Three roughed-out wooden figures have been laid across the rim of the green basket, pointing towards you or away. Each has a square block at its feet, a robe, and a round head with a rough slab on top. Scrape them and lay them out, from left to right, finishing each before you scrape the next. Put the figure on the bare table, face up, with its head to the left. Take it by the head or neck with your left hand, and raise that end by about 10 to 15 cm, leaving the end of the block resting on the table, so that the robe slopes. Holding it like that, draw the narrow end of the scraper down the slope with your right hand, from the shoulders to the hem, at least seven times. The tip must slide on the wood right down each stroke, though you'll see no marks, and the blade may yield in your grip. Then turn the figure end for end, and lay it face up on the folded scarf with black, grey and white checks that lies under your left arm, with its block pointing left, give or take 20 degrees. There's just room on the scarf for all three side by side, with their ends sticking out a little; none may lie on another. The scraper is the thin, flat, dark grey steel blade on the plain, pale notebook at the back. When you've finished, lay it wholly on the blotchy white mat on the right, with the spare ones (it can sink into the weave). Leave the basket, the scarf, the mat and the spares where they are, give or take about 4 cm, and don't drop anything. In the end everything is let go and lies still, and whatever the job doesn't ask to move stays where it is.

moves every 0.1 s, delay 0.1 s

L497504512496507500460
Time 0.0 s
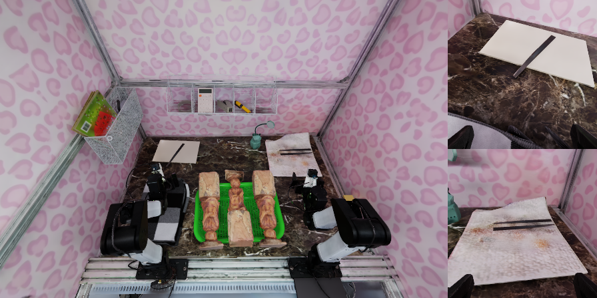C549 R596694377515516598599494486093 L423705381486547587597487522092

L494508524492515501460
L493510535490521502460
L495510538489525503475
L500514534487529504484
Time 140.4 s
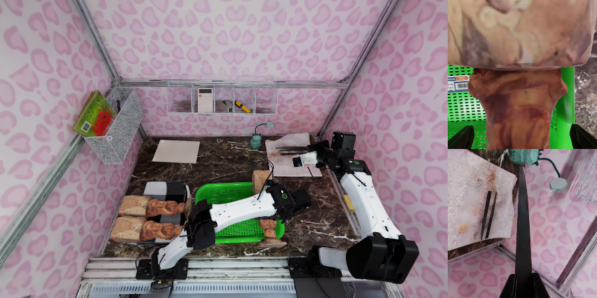C549 R590654384488557581468421552015 L543690328502595532600498501091

L498508504
L498508504
L497508504
L497508504
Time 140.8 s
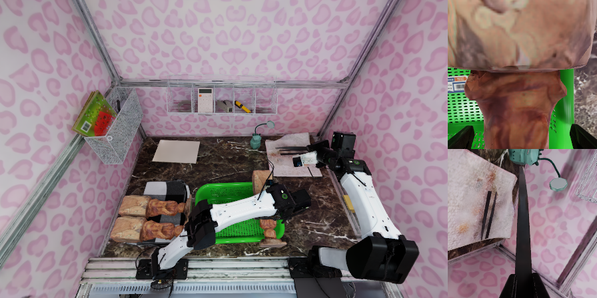C549 R590654384488557581468421552015 L543691328502595532600498501091

L498507503
L499504502
L500502500
hold
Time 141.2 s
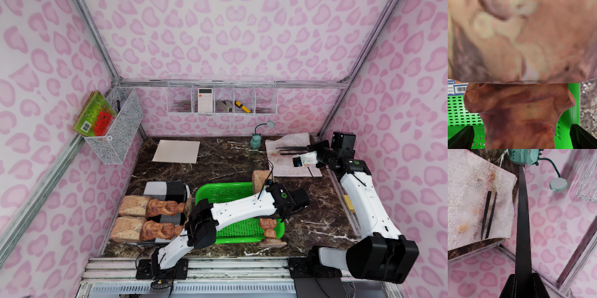C549 R590654384488557581468421552015 L543692329500595531600499501091

hold
hold
L500501499499500500460
L500501499499500500460
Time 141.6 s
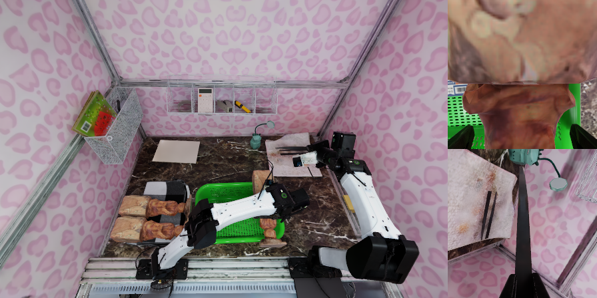C549 R590654384488557581468421552015 L543692329500595531600499500082

L500501499499500500460
L501500499499500499460
L501500499499500499460
L501500499499500499460
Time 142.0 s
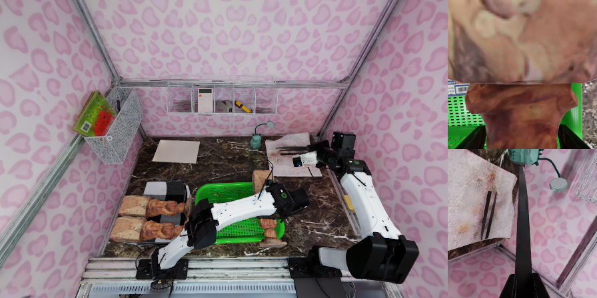C549 R590654384488557581468421552015 L543692329500595531600500500069

L501479499500500498490
L501458499501500496490
L489447510501506493490
L476438521503512490490
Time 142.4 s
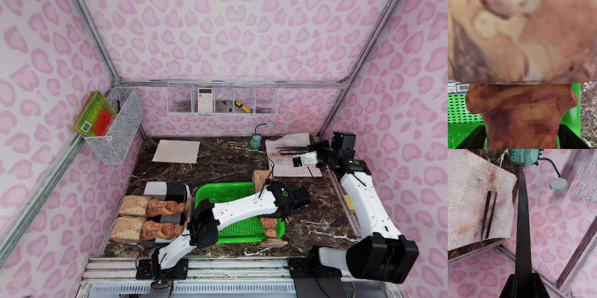C549 R590654384488557581468421552015 L543691329499596528600501500069

L465441532506517490490
L462442538507518490490
L466446540509519490490
L475449540511521488490
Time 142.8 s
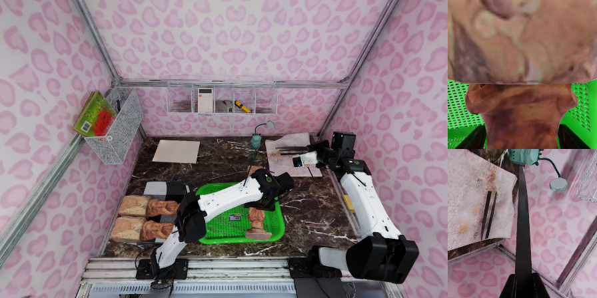C549 R590654384488557581468421552015 L530688336500598520599502487069

L480450537511523487490
L481450536512523487490
L479451538512523487490
L478452539513523487490
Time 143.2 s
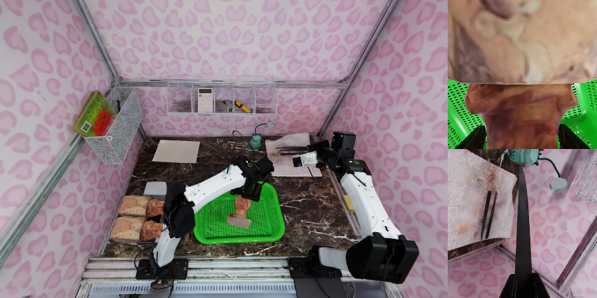C549 R590654384488557581468421552015 L518687347505599513595500467069

L478452538513523487490
L479452538514523487490
L480452538515524487490
L483452536515524487490
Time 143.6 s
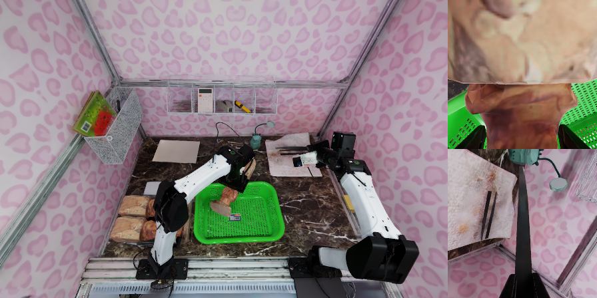C549 R590654384488557581468421552015 L506688357508599508587496452069

L483451536516525487490
L483452537516526487490
L486453535515525487490
L486455537515525488490
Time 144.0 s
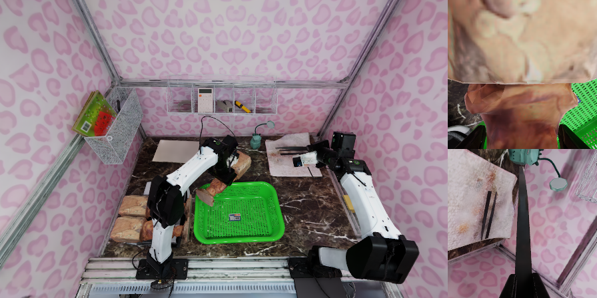C549 R590654384488557581468421552015 L494687365512599504577494436069

L487459539515526488490
L491465536513525489490
L489472535512526490490
L488475534511527490490
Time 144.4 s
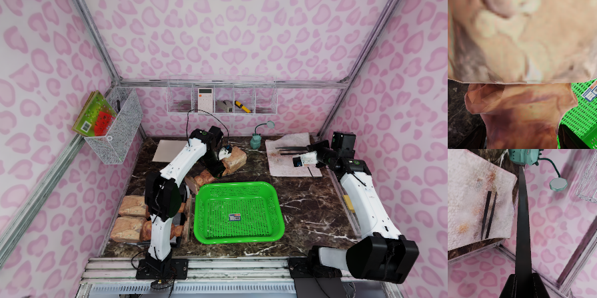C549 R590654384488557581468421552015 L486686374515599503565493424069

L492473529512525489490
L492476528512525489490
L492479527512527488490
L498478523512524488490
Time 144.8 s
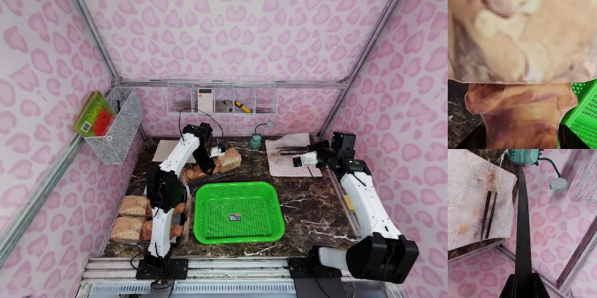C549 R590654384488557581468421552015 L476690381515599499548492413069

L497485522512524488490
L497490521512525488490
L501489520512523487490
L500496521511523487490
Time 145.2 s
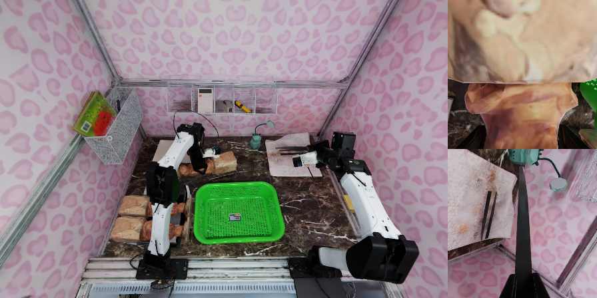C549 R590654384488557581468421552015 L469696386516599496529491405069

L500501520511524487490
L502501517510523487490
L503505515509521487490
L506505513508518487490
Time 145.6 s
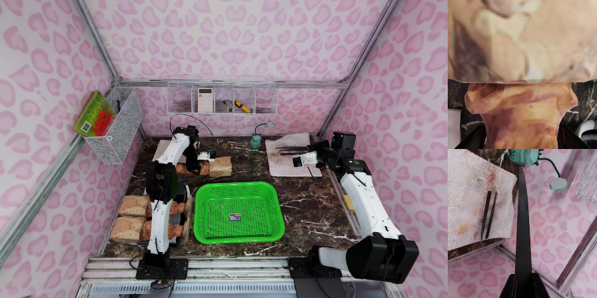C549 R590654384488558581468421552015 L462706391517598494508492401069

L509503512508516486490
L511498511508514487490
L514489509508510488490
L515492506506507490490
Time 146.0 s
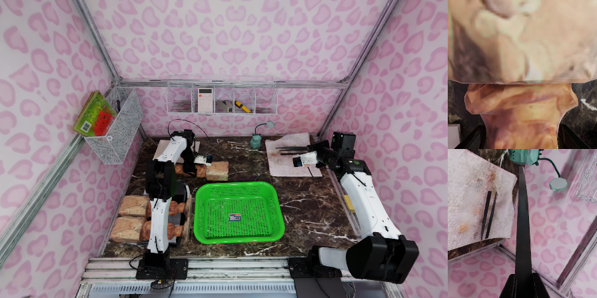C549 R590654384488558581468421552015 L459712393521598494496495400069

L516495503504504491490
L516497502503502492490
L514497501502502493490
L513497501502501495490
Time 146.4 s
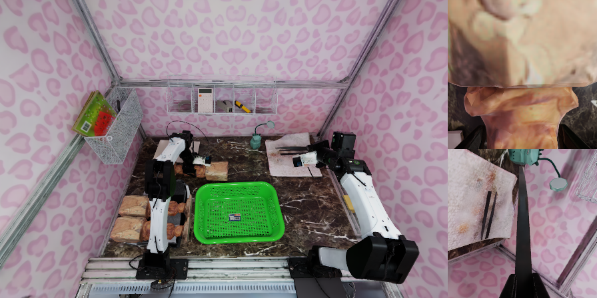C549 R590654384488558581468421552015 L459715394525597496493497400069

L513498501502501495490
L513501501502501496490
L513503500502501496490
L513503500501501496490
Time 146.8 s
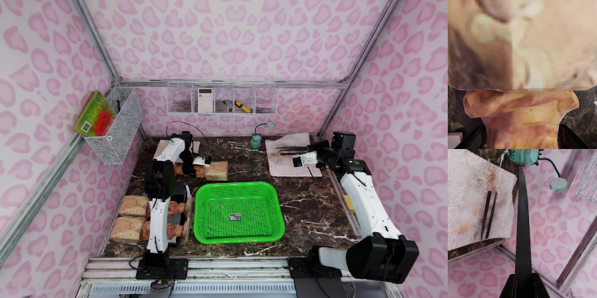C549 R590654384488558581468421552015 L459715394525597496492498400069

L513502500501501496490
L513502500500501496490
L513502499500501496490
L513502499500501496490
L513502499500501496490
L513502499500501496490
L513502499500501496490
L513502499500501496490
L513502499500501496490
L513502499500501496490
L513502499500501496490
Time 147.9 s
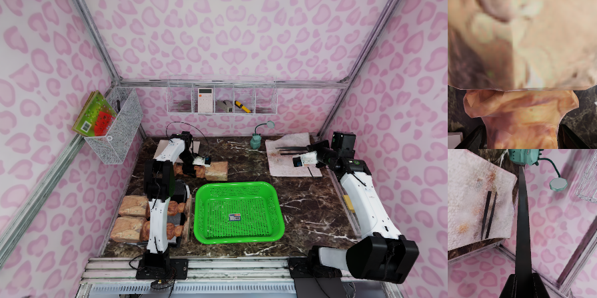C549 R590654384488558581468421552015 L459715394525597497492499400069

L513502499500501496490
L513502499500501496522
L513502499500501496522
L513502499500501496520
L507498500
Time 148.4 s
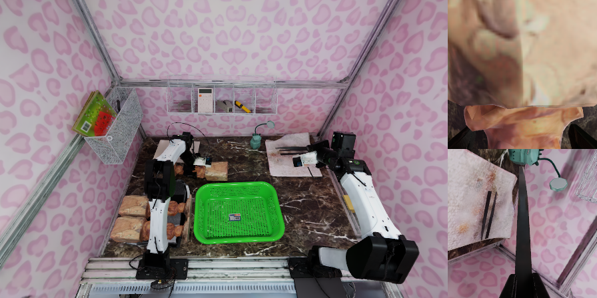C549 R590654384488558581468421552015 L462716394528596498491500400089

L500497500
L497498500
L491479500499498501500
L485460501500498502500
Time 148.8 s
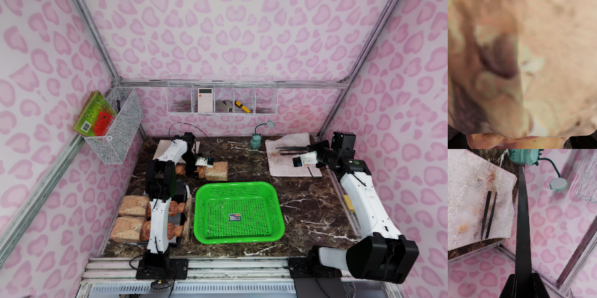C549 R590654384488558581468421552015 L464716394530595497490500400090

L479457502502490504500
L473466500503483505500
L471477495502478508500
L471478499505475509500
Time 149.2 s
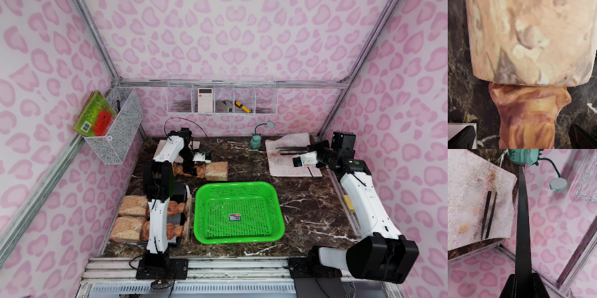C549 R590654384488558581468421552015 L460709395529596499500499400090

L472477506508474511500
L472477509509473511500
L470478511510472512500
L469479511509471513500
